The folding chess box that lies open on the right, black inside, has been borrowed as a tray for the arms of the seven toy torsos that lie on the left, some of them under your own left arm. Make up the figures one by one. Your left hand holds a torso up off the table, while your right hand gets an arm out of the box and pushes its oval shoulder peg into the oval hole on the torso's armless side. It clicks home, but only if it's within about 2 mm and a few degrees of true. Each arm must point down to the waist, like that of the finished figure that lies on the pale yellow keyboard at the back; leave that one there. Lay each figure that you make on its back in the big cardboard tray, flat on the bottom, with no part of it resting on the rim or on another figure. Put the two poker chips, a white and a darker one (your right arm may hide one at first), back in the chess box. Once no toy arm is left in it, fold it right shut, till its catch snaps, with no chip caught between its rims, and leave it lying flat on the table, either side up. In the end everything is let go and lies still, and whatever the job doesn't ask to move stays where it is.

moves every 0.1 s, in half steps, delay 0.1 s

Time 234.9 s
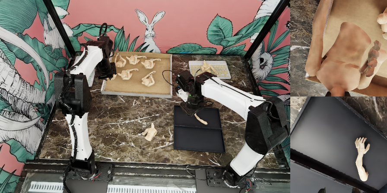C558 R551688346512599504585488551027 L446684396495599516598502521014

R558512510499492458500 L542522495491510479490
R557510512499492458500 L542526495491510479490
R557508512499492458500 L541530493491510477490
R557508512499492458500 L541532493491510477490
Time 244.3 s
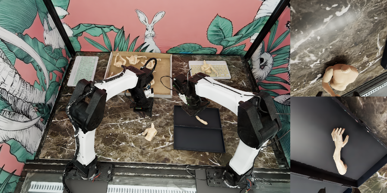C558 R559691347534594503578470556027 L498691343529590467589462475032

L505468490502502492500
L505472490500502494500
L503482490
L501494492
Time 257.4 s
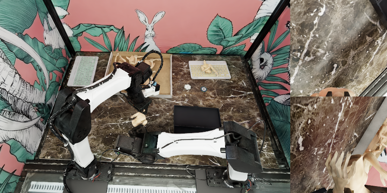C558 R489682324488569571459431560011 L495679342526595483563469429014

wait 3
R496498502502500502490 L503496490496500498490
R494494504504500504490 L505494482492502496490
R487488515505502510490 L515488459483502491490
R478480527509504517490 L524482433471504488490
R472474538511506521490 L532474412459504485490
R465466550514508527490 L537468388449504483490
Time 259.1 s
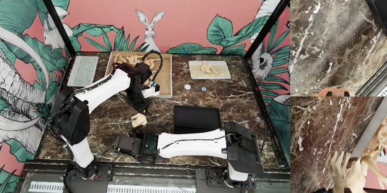C558 R488681323487569572460430559011 L495678340528594481563467430013

R474476532513504519490 L525476415459506485490
R478482527511504515490 L520484435467504488490
R483486523509504513490 L517488447473504490490
R487488521507502510490 L515492459478502493490
R489492519505502508490 L514494467482502495490
R491494517506502506490 L512496475486502495490
R493496516504502504490 L509498481490502497490
R495498514 L509498487492500498490
R497500514502502502490 L506500492494500498490
R499500512 L506502496498500500490
R499502510502502500490 L504504502500500500490
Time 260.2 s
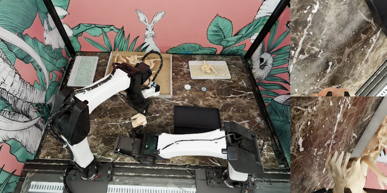C558 R488681323487569572460430559011 L495678340528594481562466429013

R499502508 L504504502
R499502508 L504504502
R499502508 L502504502
R499502508 L502504502
R499502508 L502504502
R499502508 L502504502
R499502508 L502504502
R498502506 L502504500
R498502506 L502504500
R498502506 L502504500
R498502506
R498502504
R498502504
R496502504
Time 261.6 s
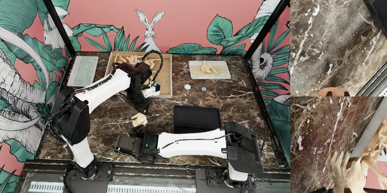C558 R489682324488569572460431560011 L496678341529594481562467429013

R496500502
R496500502
R496500502
R496498502
L500500496
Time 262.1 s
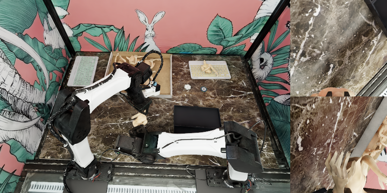C558 R489682324488569572460430560011 L495679341529594481562467429013

L500500496
L500498496
R498498500500500500523 L500500498
R500500500500500500523 L500502500500500500490
R502500496500500500519
R507506486494498494500 L498498506
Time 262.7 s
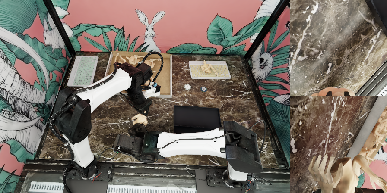C558 R488681326487566574462428558033 L496679340528594479563466430013

R509500481494498494500 L500498506
R510494473494498494500 L500498506
R512484461494498494500 L497500510
R517474455494498494500 L497502510
R518458441492498496500 L494514526506500500490
R522448431492498496500 L493528540508500501490
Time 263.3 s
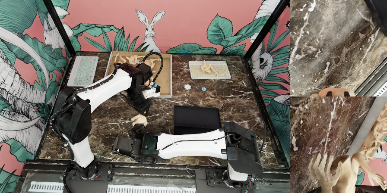C558 R488679324488565575462427557033 L495679339528593478563465431013

R524456441490498495525 L492506562510492501490
R531474456488498493525 L491478578514484501490
R534494472489500489513 L493462574516486499490
R532502476487498487500 L489458581518480501490
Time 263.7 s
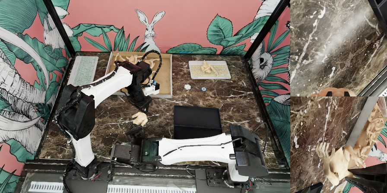C558 R487673318485564576464425556058 L496679346530593480565465433013

R527502478487498489500 L479472583516472505490
R525502478487498489500 L472482588513468509490
R521502477489498491500 L466482598515462509490
R517502481490496493500 L464480602515460509490
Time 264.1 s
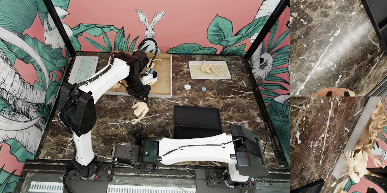C558 R489673318488565575463427557058 L495674356533594488573467440013

R513504483492496494500 L466482590515464509490
R509506491494498494500 L462484588513460511490
R506510494496498494500 L458488588511454513490
R508508527492508498500 L456490587511450513490
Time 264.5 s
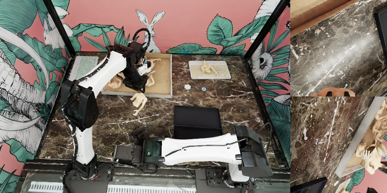C558 R491672316488568572461430560058 L492671368532595497583470453013

R508506559486516499500 L455494583511448515490
R508504565486516501500 L460496566509458513490
R515510577484520499500 L464498558509462513490
R519524573480518495500 L464500556509462513490
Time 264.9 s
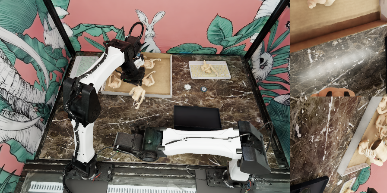C558 R492670323491572569469432567058 L489671376528596504592474472013

R519528579478518495500 L462500558509460513490
R525528586476520496500 L460500558509458513490
R531530584476518496500 L460500556509458513490
R531530580474518498500 L458498556509458513490
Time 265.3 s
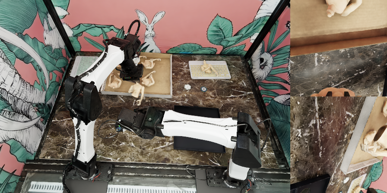C558 R496670336498578562480439576058 L486672381524597508597477488013

R519530551480508497500 L465498546509468511490
R521532551480508497500 L465498544509468513490
R529534556480510497500 L465500544509466513490
R534534570478514501500 L463500550511462513490
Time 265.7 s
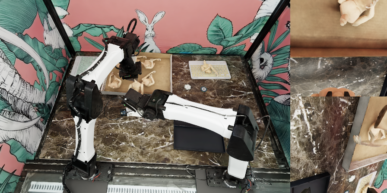C558 R500670346501584555489446583058 L484672385521597511598479502013

R528532558482512499500 L465500544511470511490
R533534554482510499500 L463500544511468513490
R535534554480510501500 L465498546511466513490
R540536565478512503500 L463500550511462513490
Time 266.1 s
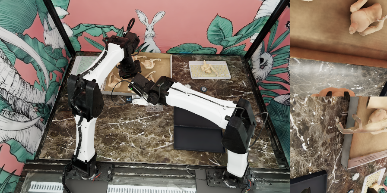C558 R506671356503588548499452588058 L482673387516598513597482516013

R533534554482510501500 L465500542511470511490
R537538550482510501500 L461502540511468513490
R539542549480510503500 L461500542511466513490
R546544559478512505500 L461502546513462513490
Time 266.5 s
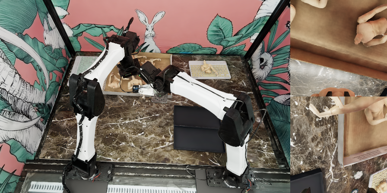C558 R513672365504591542509458590058 L480674390512598515594484529013

R539540549482510503500 L463500542511470513490
R543542547482510503500 L461500542513468513490
R545542545480510505500 L461498546513466513490
R551546553479512509500 L457500547515460513490
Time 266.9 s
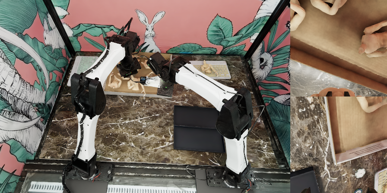C558 R520674373504594535519465592058 L479675392508598516590486541013

R564550560477514509500 L457502549515458513490
R571554557477514509500 L453504547515456513490
R565554552477514511500 L455502549517456513490
R540546531481506509500 L461498544515468511490
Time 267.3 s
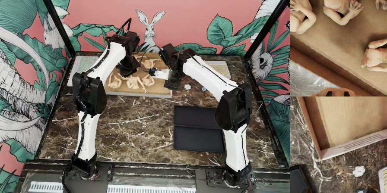C558 R531678383501596528531473591058 L476677395503598518582488556013

R540546527481506509500 L461498546517468511490
R548548529481508511500 L461500548519466511490
R560552538481510513500 L457504549519460513490
R550550529483508509500 L461504546517468513490
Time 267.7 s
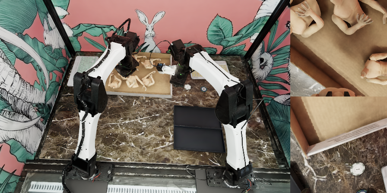C558 R538680388498597522539480590058 L474678397498598520574488566013

R556552528483508511500 L463514544517474513490
R551550523483508513500 L465518540517478511490
R549548525483508515500 L466522538517480511490
R549548523483508513500 L464524534515480511490
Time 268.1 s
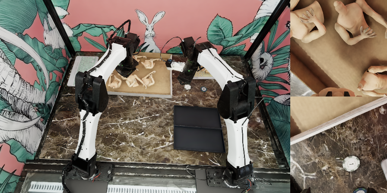C558 R548683393494598518547487587058 L473681399495598521567488574013

R533544512485504509500 L466510532515484511490
R524542505488500507500 L468500532515488511490
R520540503490500507500 L470494530513492511490
R520540507490500507500 L470496526511494511490
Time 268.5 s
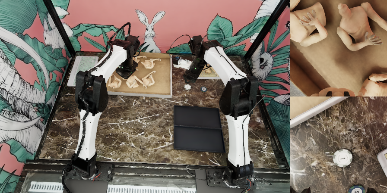C558 R554685396491598515553492585058 L472684400494597522563487577013

R522540507490500507500 L470496524511494511490
R524542507490500505500 L470496524511494511490
R522540505490500505500 L473496520509494511490
R518538505490500505500 L479498513507496508490
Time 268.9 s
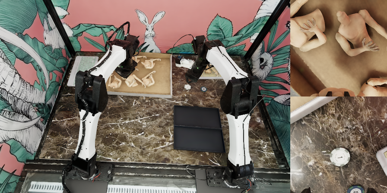C558 R557686397488598514555495584058 L471683402491596525562486577013

R518538505490500505500 L490498505504498506490
R516538503490500505500
R512536501492498503500 L500496500
R508536499492496503500 L502496500
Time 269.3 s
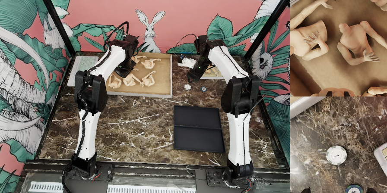C558 R559687398487598513556496583058 L468684403488596527561486578013

R504534498492496503500 L504496500
R504534498492496503500 L504496500
R504534500492496501500 L504496500
R504534500492496501500 L504496500
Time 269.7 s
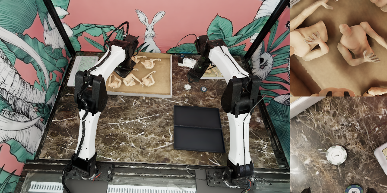C558 R559687398486598513556497583058 L468684404487596527561486578013

R506530498494498502500 L502496500
R504520498 L502496500
R500506498
R498504498
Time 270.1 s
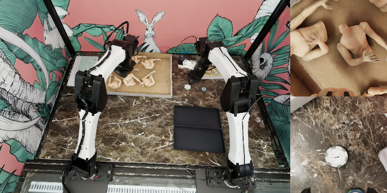C558 R560691398486598510555500583058 L468683404487595527561486578013

R498504498
R498504498
hold
hold
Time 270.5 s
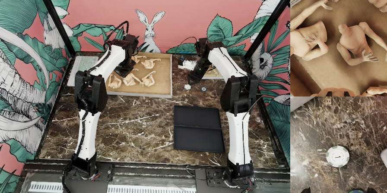C558 R560692398485599509555501583058 L468683404487595527561486578013

R498496502
R498496502
R500496500
R500496500
